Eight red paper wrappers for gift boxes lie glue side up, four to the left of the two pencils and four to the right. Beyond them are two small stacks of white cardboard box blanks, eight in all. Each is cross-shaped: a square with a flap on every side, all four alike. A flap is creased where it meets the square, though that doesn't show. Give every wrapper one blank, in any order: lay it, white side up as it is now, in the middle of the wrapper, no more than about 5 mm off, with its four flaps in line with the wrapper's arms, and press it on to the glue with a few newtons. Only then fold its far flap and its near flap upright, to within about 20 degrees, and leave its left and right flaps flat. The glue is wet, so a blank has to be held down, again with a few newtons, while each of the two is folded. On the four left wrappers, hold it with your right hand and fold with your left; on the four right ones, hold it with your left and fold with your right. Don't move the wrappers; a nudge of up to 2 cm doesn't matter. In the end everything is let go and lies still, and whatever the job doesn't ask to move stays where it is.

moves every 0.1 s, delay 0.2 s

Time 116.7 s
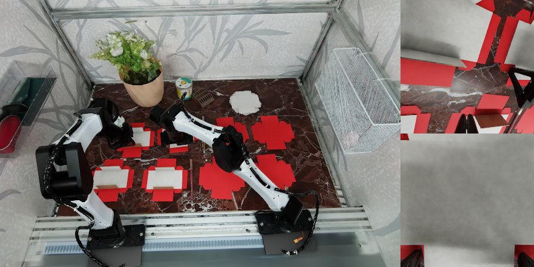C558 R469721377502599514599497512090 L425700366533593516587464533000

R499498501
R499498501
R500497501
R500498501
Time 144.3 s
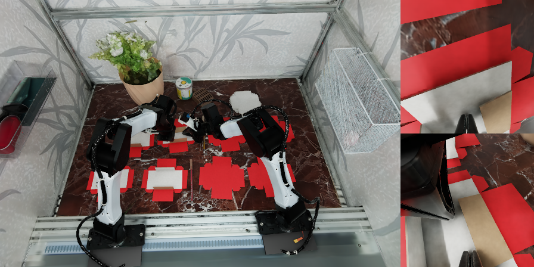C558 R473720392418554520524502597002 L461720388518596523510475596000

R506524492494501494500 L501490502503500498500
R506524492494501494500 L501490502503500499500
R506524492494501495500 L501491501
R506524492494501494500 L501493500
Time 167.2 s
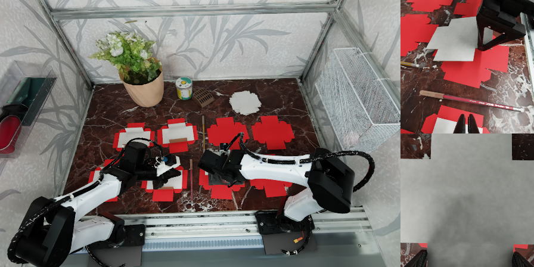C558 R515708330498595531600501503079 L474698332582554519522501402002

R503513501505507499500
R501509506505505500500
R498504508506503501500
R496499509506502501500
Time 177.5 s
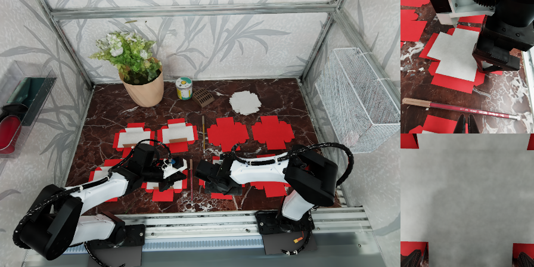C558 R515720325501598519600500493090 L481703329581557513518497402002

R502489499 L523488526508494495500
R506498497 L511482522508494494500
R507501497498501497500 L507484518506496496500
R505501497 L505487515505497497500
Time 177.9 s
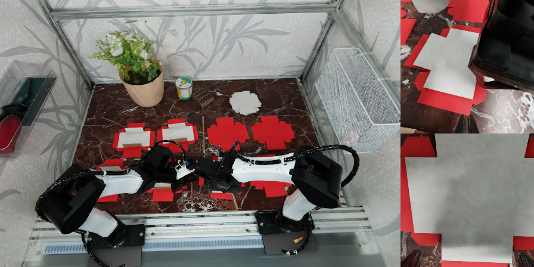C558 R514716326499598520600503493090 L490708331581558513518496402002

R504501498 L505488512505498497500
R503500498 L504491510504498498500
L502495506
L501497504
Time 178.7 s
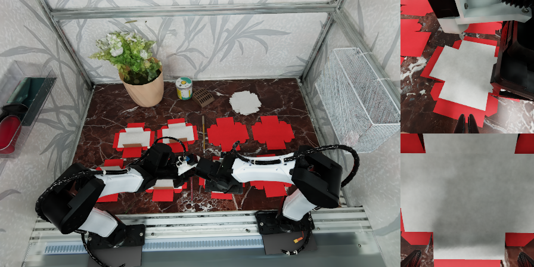C558 R515716325502598519600500492090 L491704335582554518521501402002

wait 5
R499492499500501501500
R500483498499502501500
R502484495497509505482
R505489491494516508482
R509498485490526512467 L502502500
R513506482487533514477 L505503501
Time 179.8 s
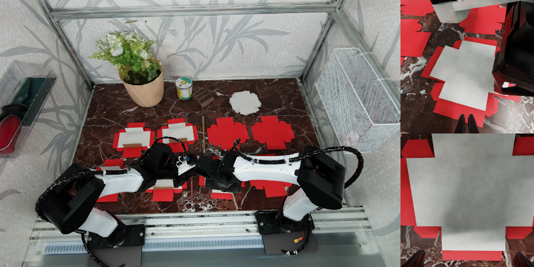C558 R514711325498598519599504488079 L491704335582554518521501402002

R514510479485539516464 L512505502
R511509479485542518476 L519508503
R506509481486541519467 L525510504
R504510482486539519479 L529510506
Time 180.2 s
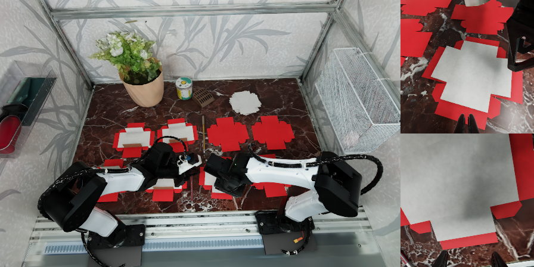C558 R518711320490599510590513458034 L493705336582555518522500402002

R502515486488532516483 L530509508
R500519490490525512495 L531508509
R497521497494516508500 L530508508
R496520503496509506500 L528508507
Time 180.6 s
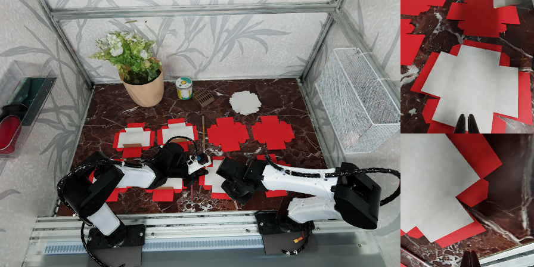C558 R521714315477597505566520427000 L501709338581556517521500402002

R496515505498504504500 L522511505500498499500
R497512505499502503500 L518513504
R498508502 L511518502
R500507500 L507520500
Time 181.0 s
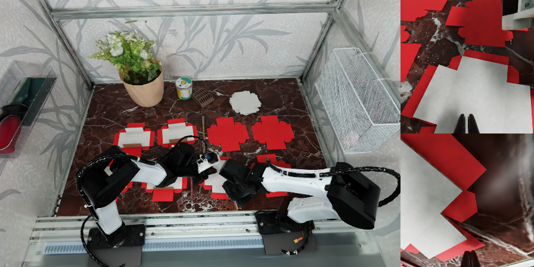C558 R521719316473596505556520420000 L509711340582555518521500402002

R502507498 L503519499
R503507497 L501517497
R504507497 L496518494498500501500
R504506497 L491522490496500504500
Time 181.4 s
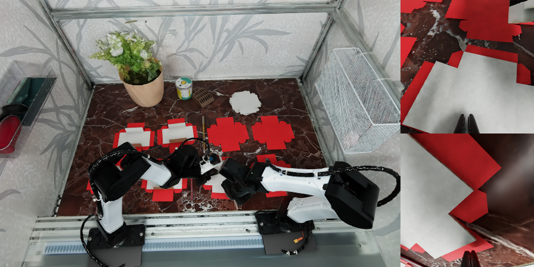C558 R519719317471596505555521419000 L511717341581555518522500403002

R502503498 L487525488495499506500
L486527486494500507500
L488523488495500506500
L489522488495500506500
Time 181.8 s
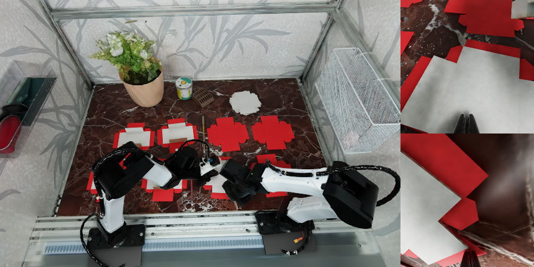C558 R520720316472596504555520419000 L510719341581556518523499403002

L490522487495500506500
L490522487495500506500
L490522488495500506500
L489522488495500506500
L489521489495500506500
L489521490495500506500
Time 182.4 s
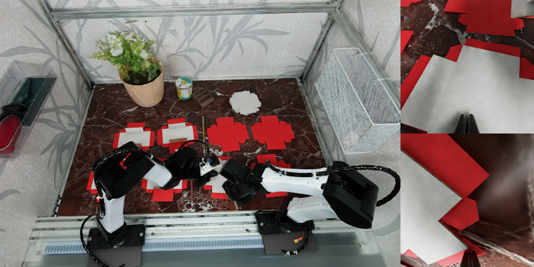C558 R520720316471596504555520419000 L510719341581556519523500403002

L489520490494500507500
L490519491494500507500
L490519491494500507500
L490519491494500507500
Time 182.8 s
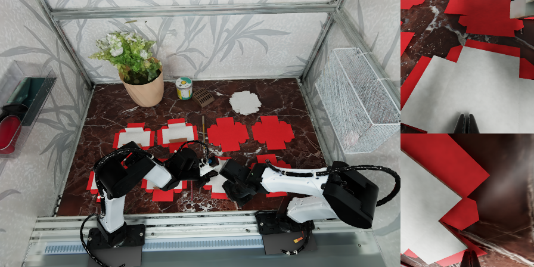C558 R520720316471596504556520419000 L510719341582554519523501403002

R500500506503500499500 L490519490494500507500
R501499511507500498500 L490519490494500507500
R501498513508500498500 L490519490494500507500
R500497514508500498500 L490519490494500507500
R500493513506501497500 L490519490494500507500
R499490512505501497500 L490519490494500507500
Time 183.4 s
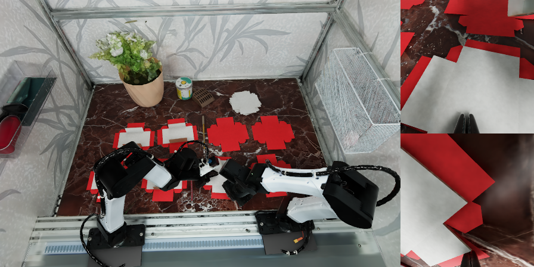C558 R521720318472596507556522420000 L510719341582554519523501403002

R499486515507501496500 L490519490494500507500
R499484517508501495500 L490519490494500507500
R499484520509501495500 L490519490494500507500
R500484522511502495500 L490519490494500507500
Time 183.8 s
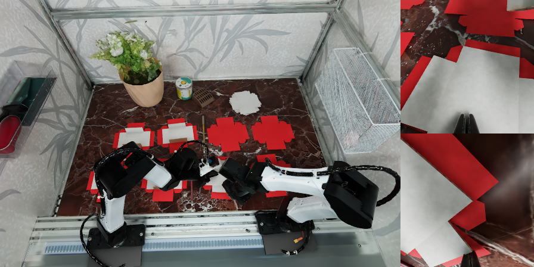C558 R521719318474596507557521421000 L510719341582554519523501403002

R500486522511502496500 L490519490494500507500
R499488521511502497500 L490519490494500507500
R499490520510502497500 L490519490494500507500
R499492519510502498500 L490519490494500507500
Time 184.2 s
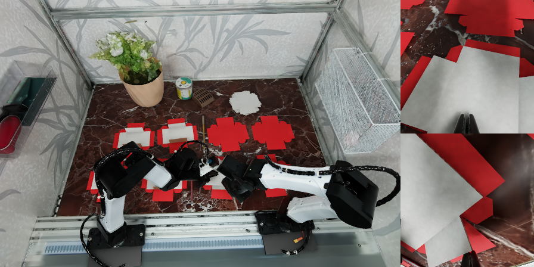C558 R521716320477597509558521422000 L510719341582554519523501403002

R499493517509501498500 L490519490494500507500
R499494513507501499500 L490519490494500507500
R497494510505501500500 L490519490494500507500
R497494509504501500500 L490519490494500507500
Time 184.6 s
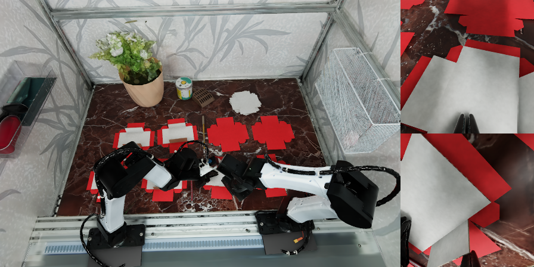C558 R522715322479597514559524423000 L510719341582554519523501403002

R496494508504501500500 L490519490494500507500
R496495507503501501500 L490519490494500507500
R496495506 L490519490494500507500
R497496505 L490519490494500507500
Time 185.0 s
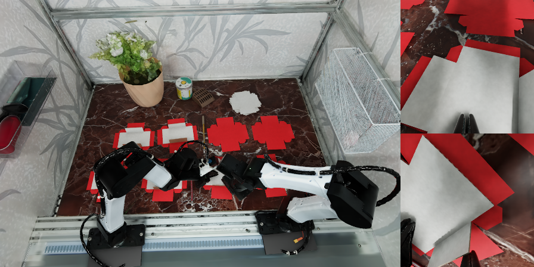C558 R522715324480597516559525423000 L510719341582554519523501403002

R498497503 L490519490494500507500
R499499501 L490519490494500507500
L490519490494500507500
L490519490494500507500
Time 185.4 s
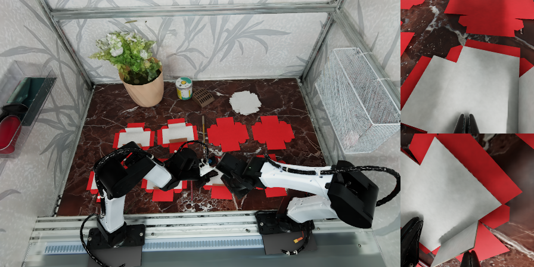C558 R521714325479596518558527423000 L510719341582554519523501403002

L490519490494500507500
L490519490494500507500
R500493499 L490519490494500507500
R501485498 L490519490494500507500
R502483498 L490519490494500507500
R505485498 L490519490494500507500
R509493507493506500500 L490519490494500507500
R511499517487511501500 L490519490494500507500
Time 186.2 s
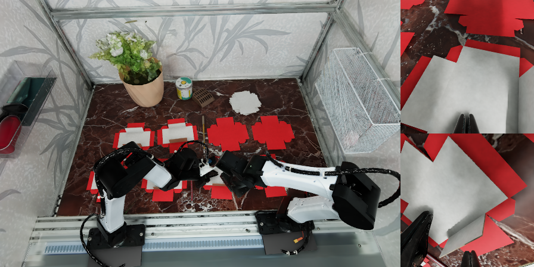C558 R520710325478596519558529424000 L510719341582554519523501403002

R509500536480516505500 L490519490494500507500
R505502545476516507500 L490519490494500507500
R501502552479511504500 L490519490494500507500
R498502553483506501500 L490519490494500507500
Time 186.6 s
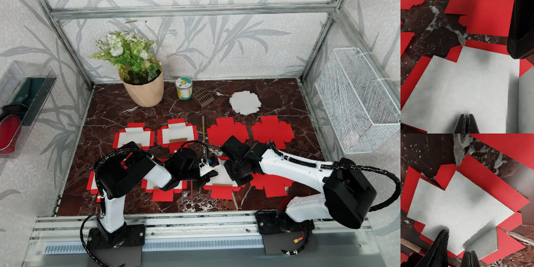C558 R523709336480597513542521412000 L510719341582554519523501403002

R496509546488500495500 L490519490494500507500
R497515539491497490500 L490519490494500507500
R499524519492497488500 L490519490494500507500
R502527507494498488500 L490519490494500507500
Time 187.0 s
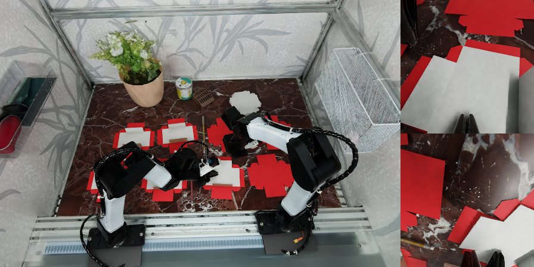C558 R522710358481598504532509406000 L510719341582554519523501403002

R503526494495498491500 L490519490494500507500
R501522490496499494500 L490519490494500507500
R499514488498499497500 L490519490494500507500
R500510486498500498500 L490519490494500507500
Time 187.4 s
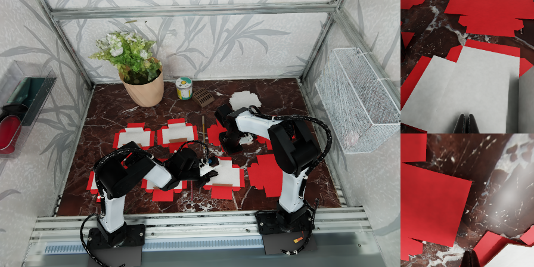C558 R521718363491600499534503406000 L510719341582554519523501403002

R503509486497501498500 L490519490494500507500
R503506488497501498500 L490519490494500507500
R502503491497501499500 L490519490494500507500
R503503491497500499500 L490519490494500507500
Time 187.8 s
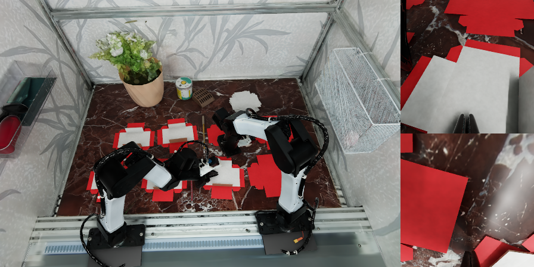C558 R520720362492600500535503406000 L510719341582554519523501403002

R503503490497500499500 L490519490494500507500
R503503490497500499500 L490519490494500507500
R503503491497500499500 L490519490494500507500
R501501494 L490519490494500507500
R501500496 L490519490494500507500
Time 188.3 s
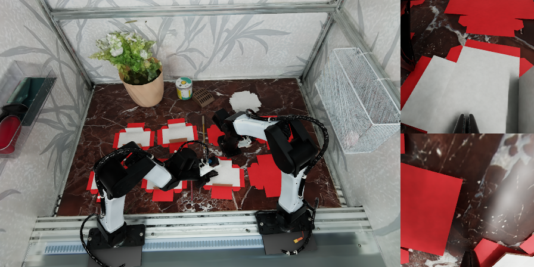C558 R521721361492600499535502406000 L510719341582554519523501403002

R501500496 L490519490494500507500
R500500497 L490519490494500507500
R500499498 L490519490494500507500
L490519490494500507500
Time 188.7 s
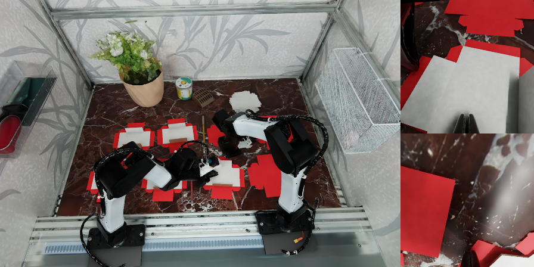C558 R521721360493600498535500406000 L510719341582554519523501403002

L490519490494500507500
L490519490494500507500
L490519490494500507500
L490519490494500507500
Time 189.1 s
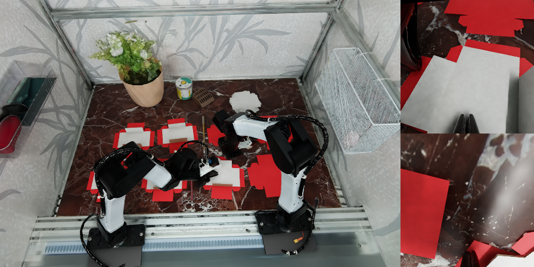C558 R521721360493600497535499406000 L510719341582554519523501403002

L490519490494500507500
L490519490494500507500
L490519490494500507500
L490519490494500507500
L490519490494500507500
L490519490494500507500
R499499494497500501500 L490519490494500507500
R498499487493500502500 L490519490494500507500
R498498486493500502500 L490519490494500507500
R499496487494500502500 L490519490494500507500
R500493489495500502500 L490519490494500507500
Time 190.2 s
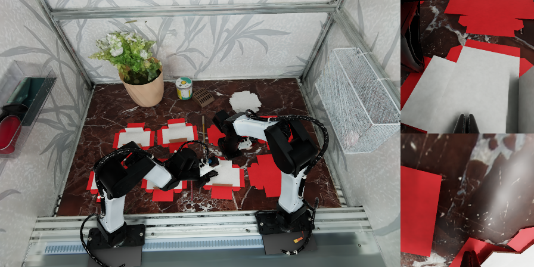C558 R521721358492600494535497406000 L510719341582554519523501403002

R500491487495500502500 L490519490494500507500
R499489485494500503500 L490519490494500507500
R499489483493500503500 L490519490494500507500
R499491482492500503500 L490519490494500507500
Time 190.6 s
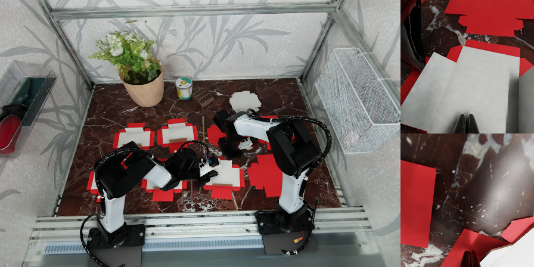C558 R521718357491599494535497406000 L510719341582554519523501403002

R499493482492500502500 L490519490494500507500
R500495484493500502500 L490519490494500507500
R500495487494500501500 L490519490494500507500
R500497490495500501500 L490519490494500507500
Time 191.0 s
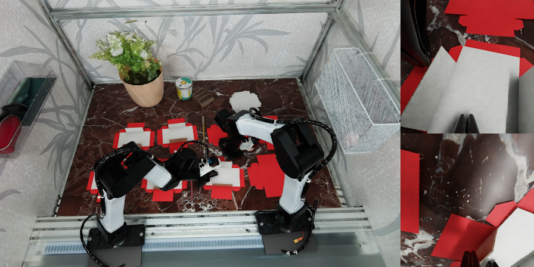C558 R521715353488599489535494406000 L510719341582554519523501403002

R500498492496500501500 L490519490494500507500
R500499496498500500500 L490519490494500507500
R500500500500500500500 L490519490494500507500
L490519490494500507500
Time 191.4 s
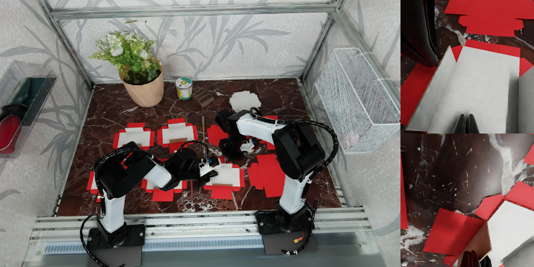C558 R521714351487598486535491407000 L510719341582554519523501403002

L490519490494500507500
L490519490494500507500
L490519490494500507500
L490519490494500507500
L490519490494500507500
L490519490494500507500
L490519490494500507500
R500496503502500500500 L497505496498500502500
R500492506504500500500 L503490501502501497500
R500485513507498500500 L505470503505501493500
R502480520511497500500 L506451506507502489500
R508480532513491498500 L502437505508502488500
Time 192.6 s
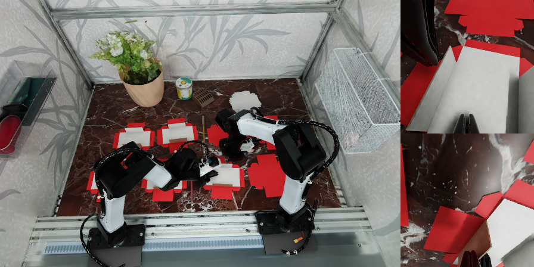C558 R520713351486598487535492407000 L510719341582554519523501403002

R514483539515486495500 L502422505509502486500
R522491549515478492514 L500423499507502487500
R529499553514473489511 L498432491505502491500
R534506559514467486524 L498457479500502498500
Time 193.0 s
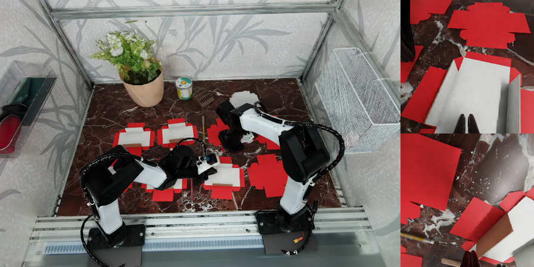C558 R520706360485599499541505409001 L509709340584550521523502403002

R537511563514462484515 L499476471497502502500
R538510569516458483524 L501489471496501505500
R538507574517455483516 L502494474497500505500
R538508578518454483524 L503488488
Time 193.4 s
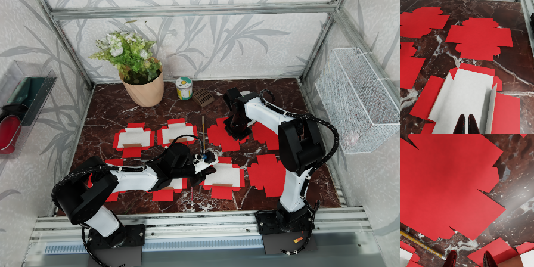C558 R529705378492599509565512425029 L507700334583552519522500402002

R537509579519453483516 L504481498502499497500
R535512576519454483524 L505476505504499494500
R532514574518456484516 L507472505505499492500
R528514569517460485513 L509471506506500492500
